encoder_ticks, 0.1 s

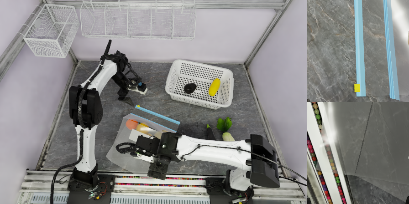R joints 76 97 74 -61 0 -3, 75 15 101, 2 12 -99, 98 -19 0, 95. L joints -12 129 117 -81 32 104, 396 128 115, -17 -51 -84, -91 41 -6, 95. Camera -87 29 845, 53 1 -85, 3 -100 0
2917,3154,2894,1352,2047,2016,95,1912,3515,3376,1124,2415,3230,95

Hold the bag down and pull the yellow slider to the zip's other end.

2901,3099,2893,1326,2043,1995,96,1910,3525,3386,1123,2417,3230,96
